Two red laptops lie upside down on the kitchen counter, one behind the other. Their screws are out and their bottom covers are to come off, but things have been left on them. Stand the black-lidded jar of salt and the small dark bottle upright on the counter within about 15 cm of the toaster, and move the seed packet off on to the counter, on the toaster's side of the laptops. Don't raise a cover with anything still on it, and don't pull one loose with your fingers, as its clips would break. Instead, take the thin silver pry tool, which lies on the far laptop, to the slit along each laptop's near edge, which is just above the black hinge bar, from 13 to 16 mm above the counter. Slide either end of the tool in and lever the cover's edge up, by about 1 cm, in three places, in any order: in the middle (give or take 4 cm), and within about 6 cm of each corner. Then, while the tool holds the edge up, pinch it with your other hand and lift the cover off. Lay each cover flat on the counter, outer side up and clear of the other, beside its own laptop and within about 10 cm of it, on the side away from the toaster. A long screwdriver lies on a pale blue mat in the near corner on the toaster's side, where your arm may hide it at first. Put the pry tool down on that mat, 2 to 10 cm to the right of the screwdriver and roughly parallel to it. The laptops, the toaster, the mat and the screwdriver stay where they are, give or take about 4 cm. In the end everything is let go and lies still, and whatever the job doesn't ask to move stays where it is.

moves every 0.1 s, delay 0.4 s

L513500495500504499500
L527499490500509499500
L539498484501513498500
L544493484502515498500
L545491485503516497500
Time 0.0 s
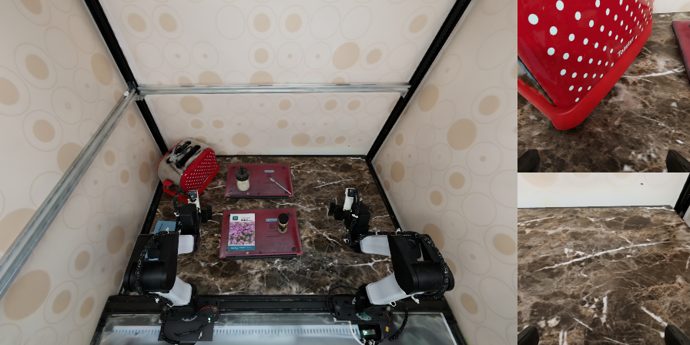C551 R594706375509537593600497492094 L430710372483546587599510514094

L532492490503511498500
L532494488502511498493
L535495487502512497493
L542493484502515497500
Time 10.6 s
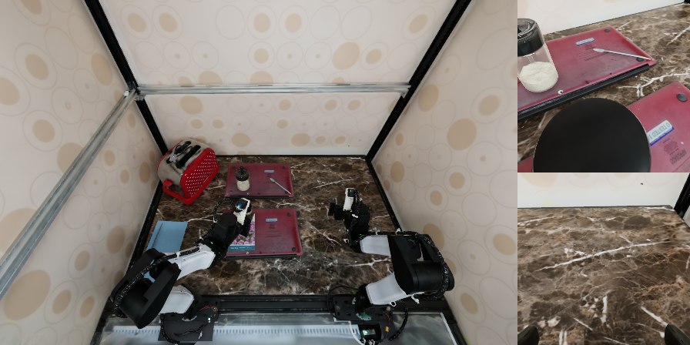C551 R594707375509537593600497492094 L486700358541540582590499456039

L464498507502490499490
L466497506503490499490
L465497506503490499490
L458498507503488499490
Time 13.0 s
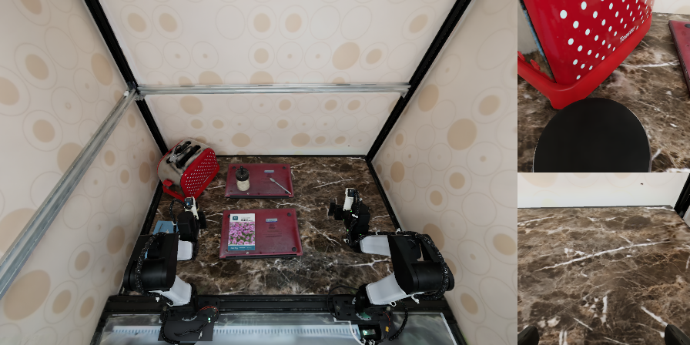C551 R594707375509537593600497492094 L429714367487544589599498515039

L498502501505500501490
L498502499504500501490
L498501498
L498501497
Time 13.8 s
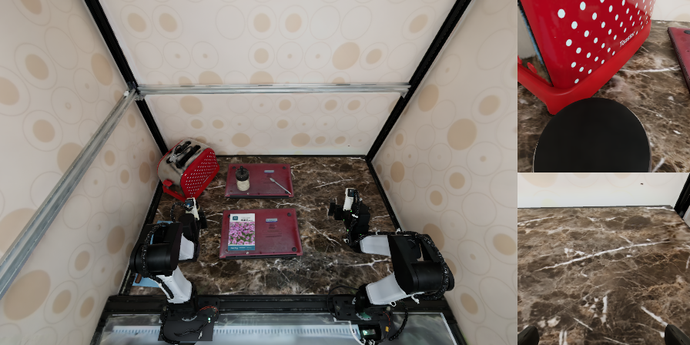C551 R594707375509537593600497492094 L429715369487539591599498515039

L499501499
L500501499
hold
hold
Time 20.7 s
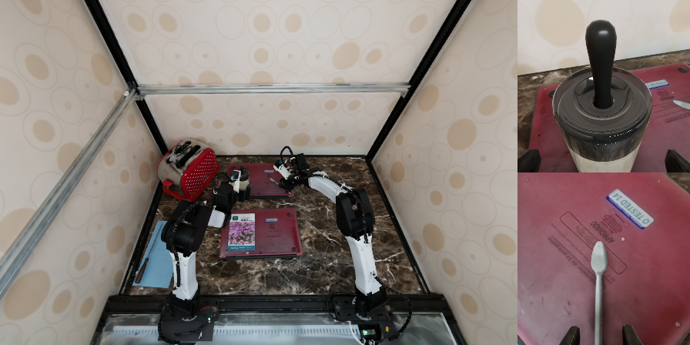C551 R529718407458580543571500571034 L478706401526529592596498473093

R499511496 L502505508
R500511496 L502505508
R500511496 L502505508
R500511496 L501505506
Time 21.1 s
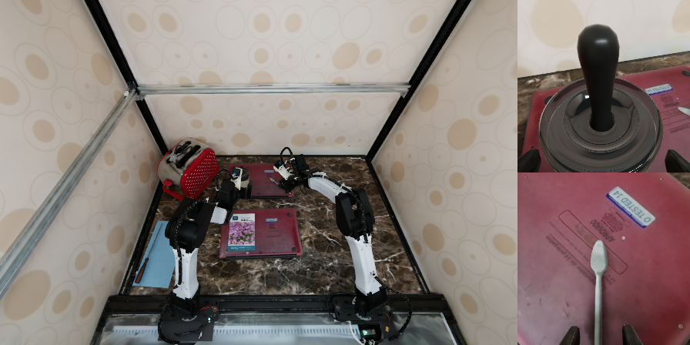C551 R529719407457580543571500571034 L479707405526530592596498473093

R500510495 L500504503
R500510496 L500504500
R500509496 L499504500
R499509496 L499503500
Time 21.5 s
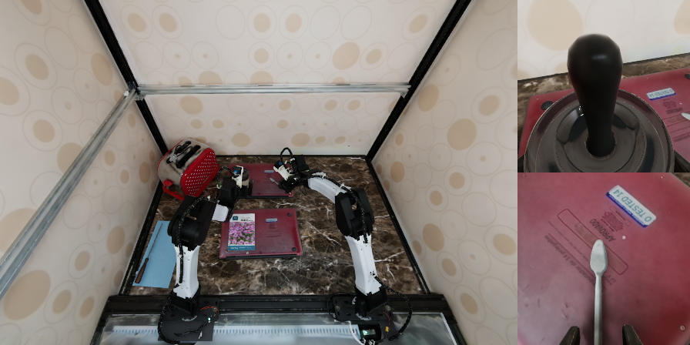C551 R529720407457580543571500571034 L480707408526529592596498473093

R499508496 L499503500
R500505498 L499503500
L499502500
R500502499
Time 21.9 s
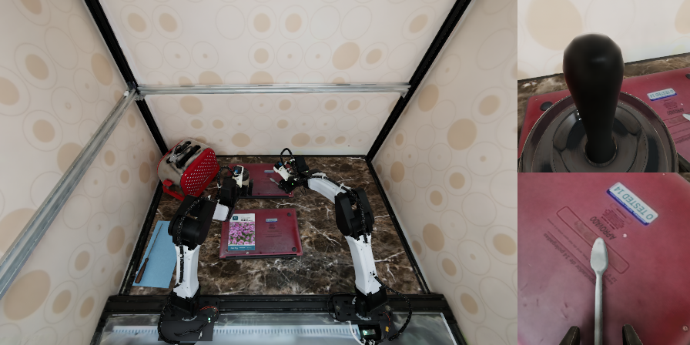C551 R529721407458580543571500571034 L480707408526530592596498473093

R500502499
R501502499
R500502499
R500502498
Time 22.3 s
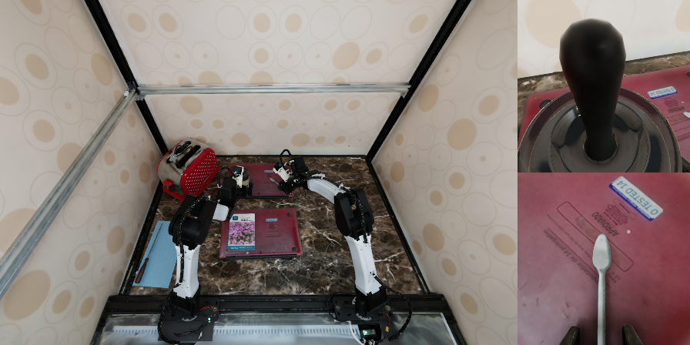C551 R529722407458580542571500571034 L480708408526530592596498473093

R500501498
R500502498
R500501498
hold
R500501498499501500466 L500500500500500500460
R500501498499501500466 L500500500500500500460
R504501500500502499487 L500500500500500500475
R504502499499501499495 L500500500500500500487
R504501499499501500495 L499500500500500500487
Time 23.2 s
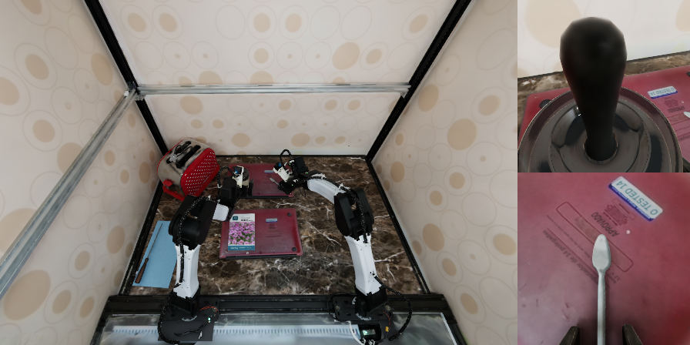C551 R529722407458580543571500570034 L480708408526531592596498473093

R504502499499501499495 L500499500501500500487
R504501499 L500500500
R504501499
R504501499
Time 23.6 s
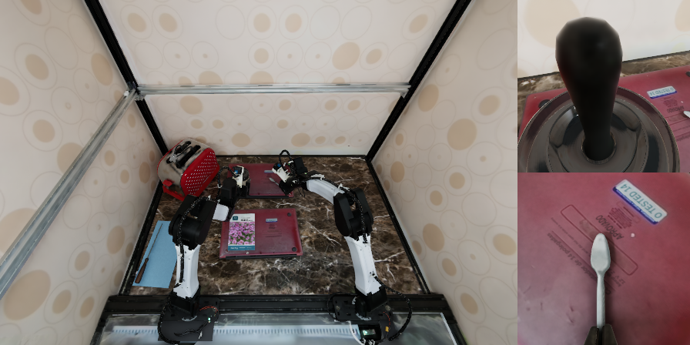C551 R528722406458580543571500570005 L480708408527530591596498473064

R503501499
R503501499
R503501499
R502501499
R502501498
R502501498
R502501498
R501501498
R501501498
R502501499
R502501499
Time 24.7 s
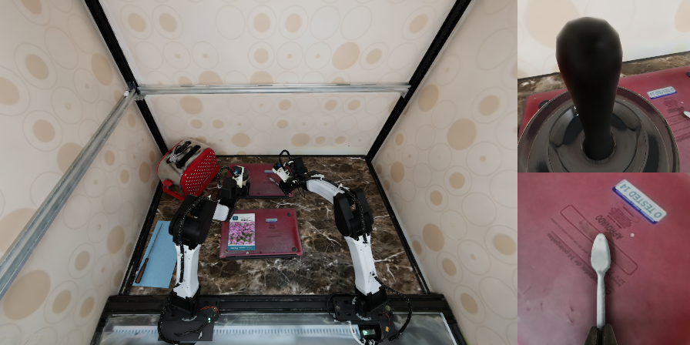C551 R528722406458580543571500570005 L480708408527530592596498473064

R502493499 L499492500
R501485499 L500483500
R501473499 L497473499499498500490
R500460499 L495463498499496500490
R497449499 L486462496500490500490
R494439501503500504495 L479461496502484499490
R490434497506503506495 L472463496505477498490
R487432493509506508495 L468466494506473497490
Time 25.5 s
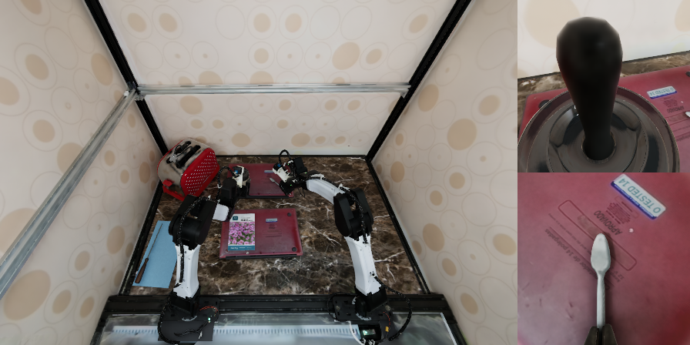C551 R529722405461582542572499570005 L480708408526532591596499473064

R485441483511511509495 L467466494507472497490
R481454473511515509495 L466465495508471497490
R480465478511514509495 L469464496509475497490
R479467484512516510495 L468465495509475497490
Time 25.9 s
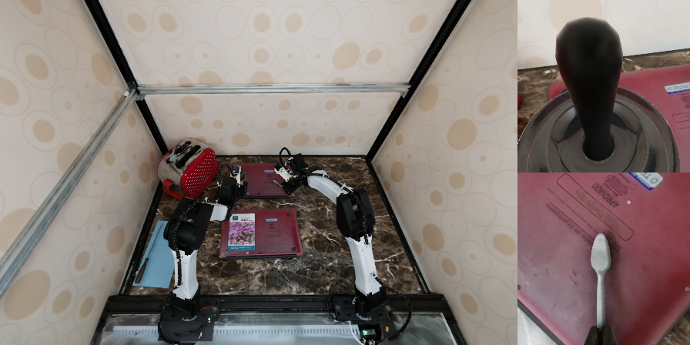C551 R533717401467587537575500567005 L475707405513537592599501485064

R481466487514518511495 L469465494509475497490
R483464489514518511495 L472465494508477497490
R480462486514519512495 L471466494508476497490
R478462486515520512495 L470466493508475497490
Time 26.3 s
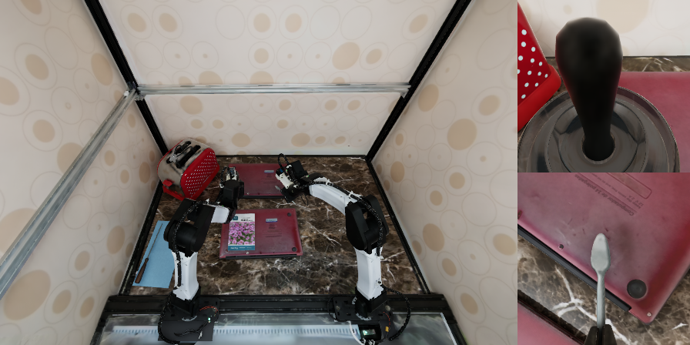C551 R532714386475589539582498557005 L467708403492537593600503508064

R480465487514518512495 L472466494509476497490
R481468484513519512495 L470467494508475498490
R482470482512521513495 L468467494508474498490
R483471484512520512495 L472467495508476498490
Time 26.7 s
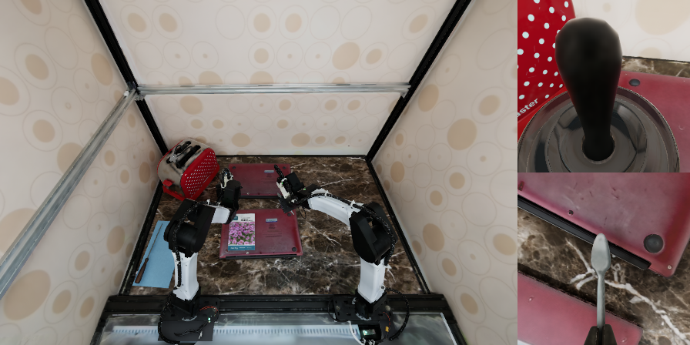C551 R532714375484588544590495543005 L460708401474536590596504526064

R482472481511520512495 L472470495508476498490
R483474477510521512495 L471474494508476499490
R486476478509520511495 L473477495508478499490
R486480474508521511495 L475485494507478500490
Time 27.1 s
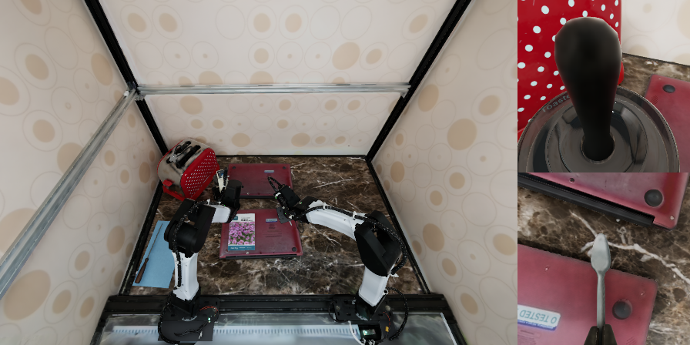C551 R531713363493586550596492527005 L453707399458535583590504544064

R488482476508521511495 L476492494505480500490
R489483480507518511495 L478495494504482501490
R489487488507514511495 L481500495504486501490
R489489496506511511495 L485501497505489501490
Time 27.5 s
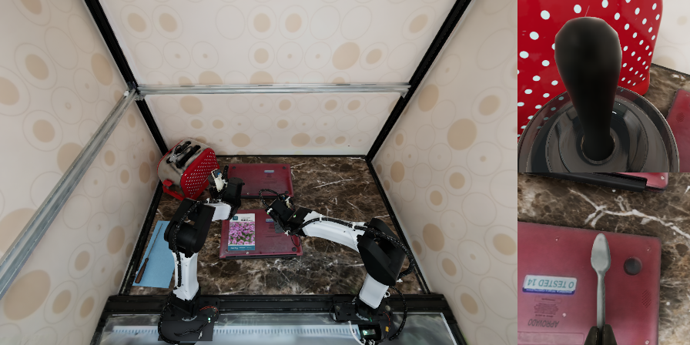C551 R529713352502584554599491510005 L448705397445533576581502558064

R488491500506509510495 L489501499505491501490
R486492501505506510495 L490498500506492501490
R485494503505504509495 L491493500507492501490
R485498504504502508495 L492493500506493501490
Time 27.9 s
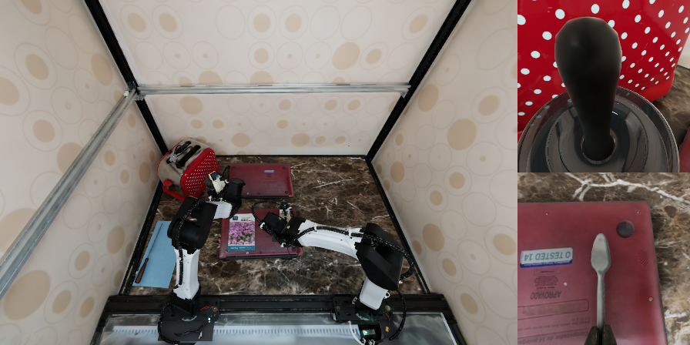C551 R529714343510582556599491495005 L445709396437534570575502566064

R484498506504501509495 L492495499504494501490
R482500507504500509495 L493497498503495501490
R481501507504500509495 L493499498502495501490
R480501508504500509495 L493501498501495501490
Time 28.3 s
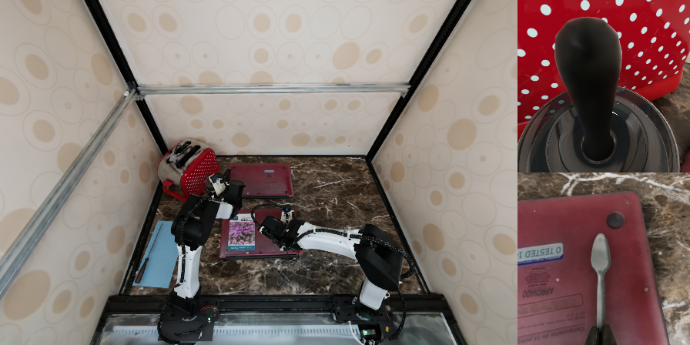C551 R530715342513582556599492489005 L444713396435533569573501568064

R480498508504500509495 L493501497501495501490
R480496508504500508495 L493501497500496501490
R480493508504499508495 L494501497499496501490
R481493508504499508495 L494501497499497501490
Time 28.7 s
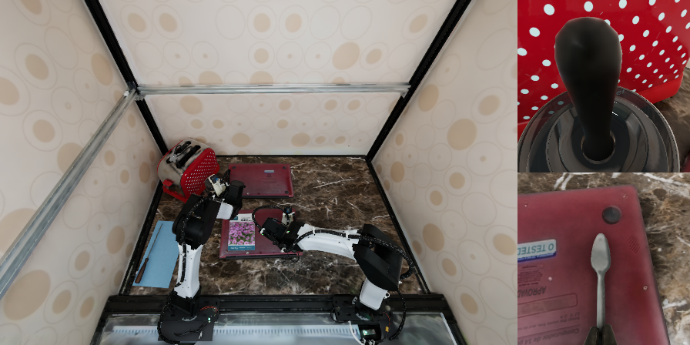C551 R530717341513582556599492488005 L444713397435531569572499569064

R481492508504499508495 L494501496499497501490
R481492508504499508495 L494501496499497501490
R483493506504499507495 L494501497499497501490
R486494505503499506495 L494501497498497501490
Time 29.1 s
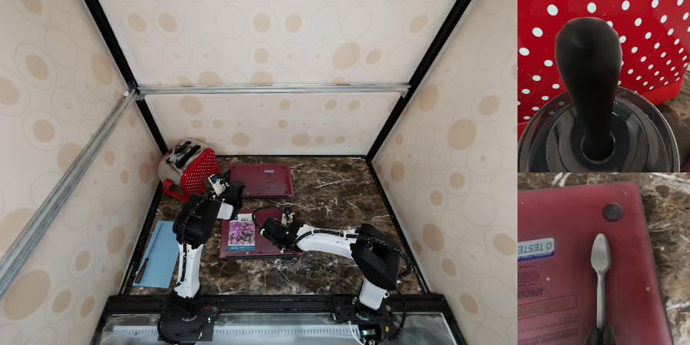C551 R530718341513582556599492488005 L444713397434530569572498570064

R489495504502500504495 L495501497498497501490
R494496503 L497501498
R496497502 L499501498
hold
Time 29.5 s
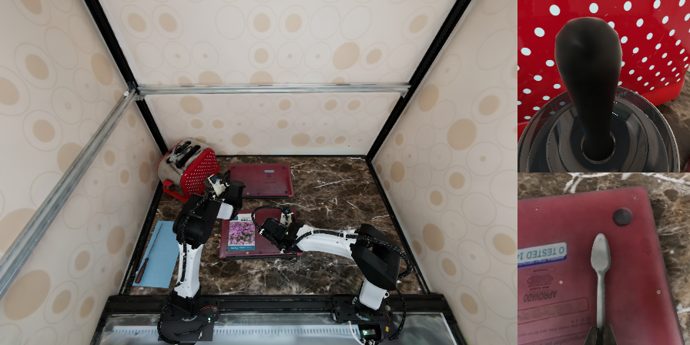C551 R528718342510581558599496488005 L444713397434530569571497570064

hold
hold
hold
R501503499 L501501500499501500522
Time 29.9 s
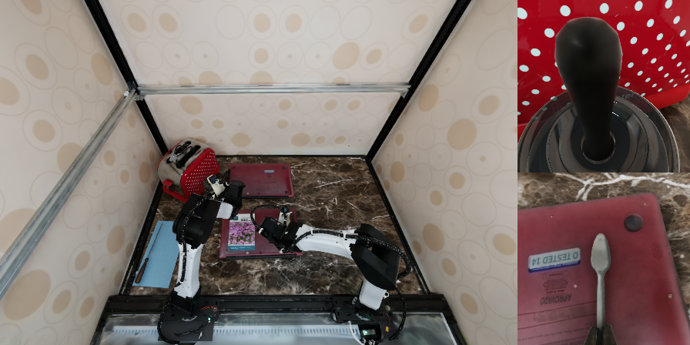C551 R525717343507580560599500489005 L442713396431530567569498572064

R501507499 L501501500500501500522
R501510499 L501500501500501500516
R501511499 L501499501
R502512499500500500506 L507497496499501498500
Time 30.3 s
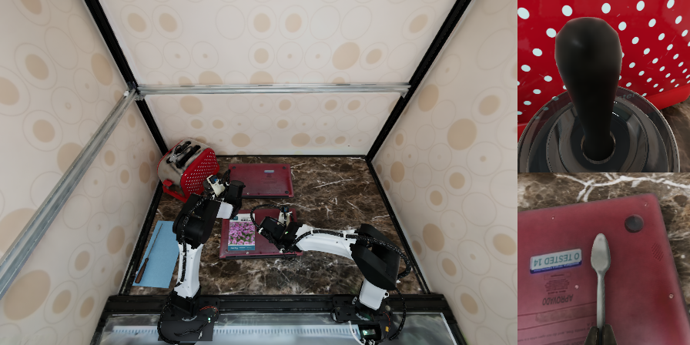C551 R525716343507580560599500488005 L442713396431530566569499572066

R503513498 L513494490496501496500
R504512497499500499514 L522490481494501492500
R505511497499500499514 L529481477493501489500
R505508497499500499520 L534474478494505489500
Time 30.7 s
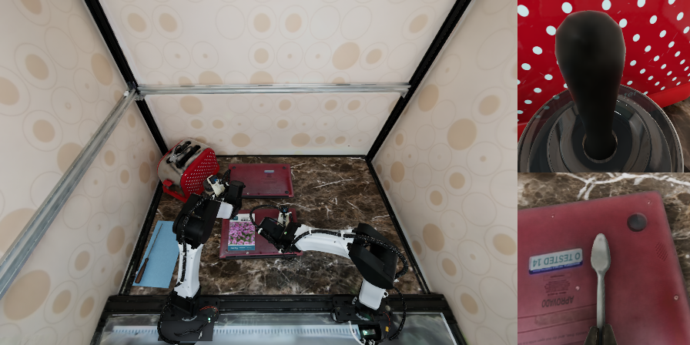C551 R525718344507580560599500488005 L442713395431530566569500572084

R505507497499499499511 L531476478492507491500
R506508496498499498506 L524485477489511495500
R507508496 L520491479487515499500
R506506496 L519493481487519502500
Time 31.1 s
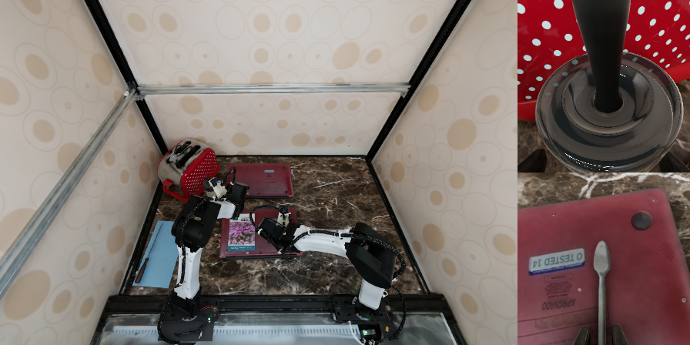C551 R524719344506580560599501488021 L446714390433539563569503572084

R503504498 L519494482487523504500
R501494499 L520492485487525505495
R500485500 L522490488488526505495
R501476500 L524488491490527504495
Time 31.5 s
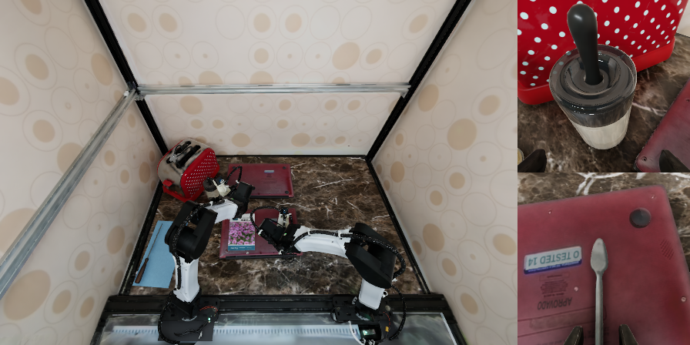C551 R525720344507580560599501488029 L453709384440548565576506565084

R499467501 L525488491490528504500
R499463502502499503500 L525489490490528505500
R502462502503497503500 L525489489490528505500
R508469502503494503500 L525490488489528505500
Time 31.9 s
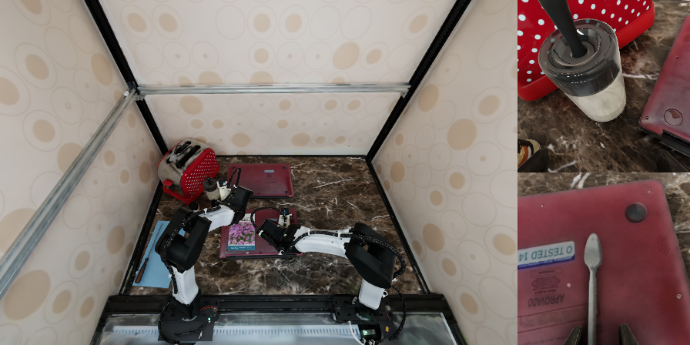C551 R526721343508581559599498488029 L456709379451555568586520546079

R513475501503491502500 L524492486488528505500
R519484500504488502500 L524493484488528505495
R521489502505485502500 L523495483487528505495
R519490504506483504500 L523496481487528505500
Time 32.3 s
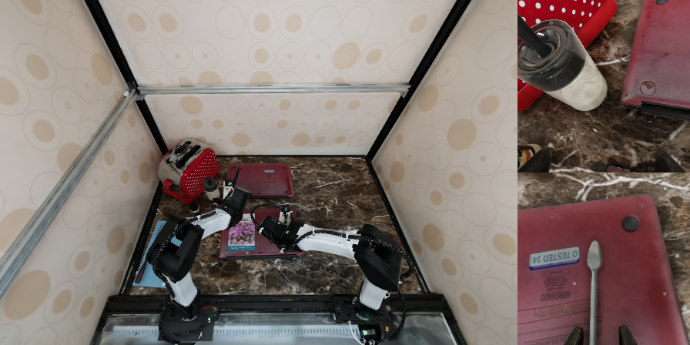C551 R526714343506580559600499490029 L460708376465561571593528522078

R515489506507482505500 L524496481487528505500
R512487507508481506500 L524495481487528505500
R510487507508480506500 L525493482487528504500
R509487506508480506500 L526490484487528504500
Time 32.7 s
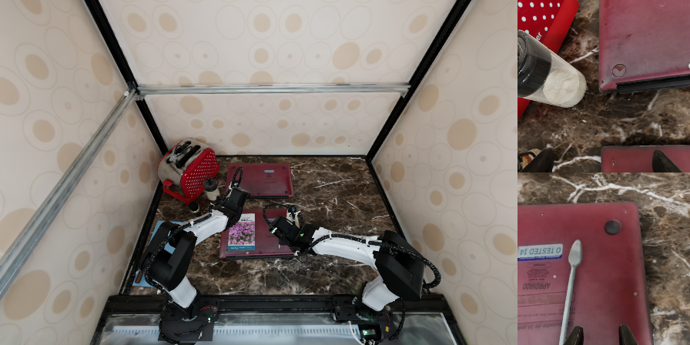C551 R534712341501579561600498501029 L465707373478569569594535496073

R509487506508479506500 L527487485488528503500
R509487506509479506500 L527487484488528502500
R509487505509478506500 L526489482488528502500
R508486505509478507500 L526491481487528502500
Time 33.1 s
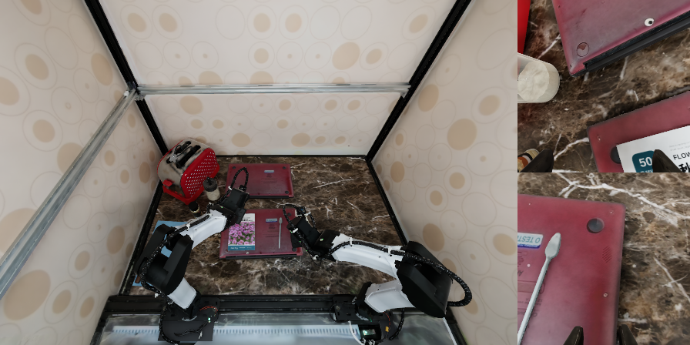C551 R543713342490578562599500516029 L469709367488579561587538468073

R508486504509478506500 L526492480486527502500
R508486504510477506500 L526494479485527503500
R508487503510476506500 L525499478484527503500
R508487502510476506500 L524503476483527504500
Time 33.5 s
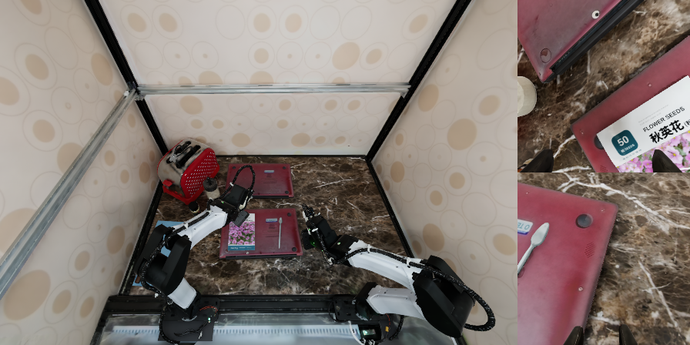C551 R550714342480576562596501529029 L473708364496585552577536447073

R507487501510475506500 L523504475482526504500
R507486501511475506500 L523502475482526504500
R507487500511474505500 L523501474482526503500
R499486499510479505500 L517500478487519501500
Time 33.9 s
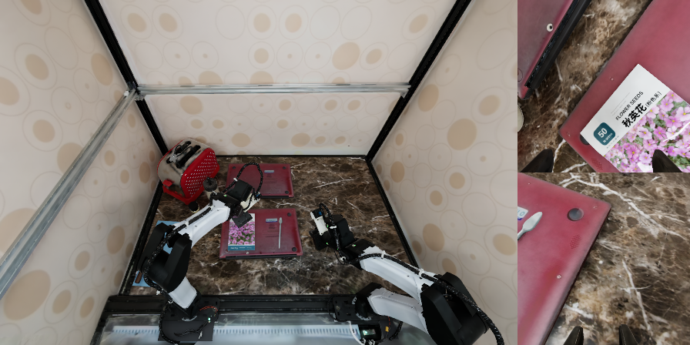C551 R559714343467572561589503545029 L479707360504592539559530425073

R498488498509480504500 L515500478487518501500
R499491496508481504500 L514500480488517501500
R504493497506483504500 L516499483488517501500
R501493497505486504500 L514498485491513500500
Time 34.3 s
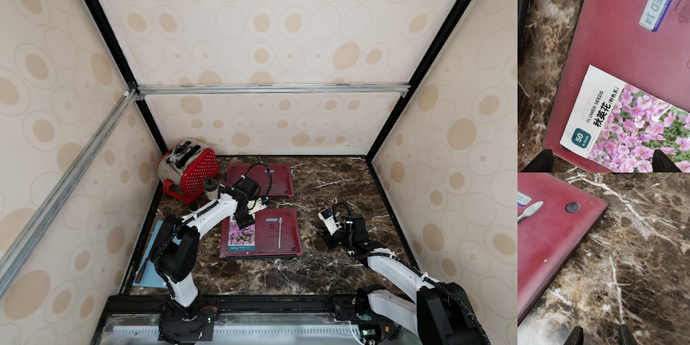C551 R566714344456568558581503558029 L484708356505597523539519410073

R497491497505487504505 L512498484491511499500
R497489499505488504505 L511498484491510499500
R500488501505489503500 L512498486491511499500
R502488502505489503500 L513498486491511499500
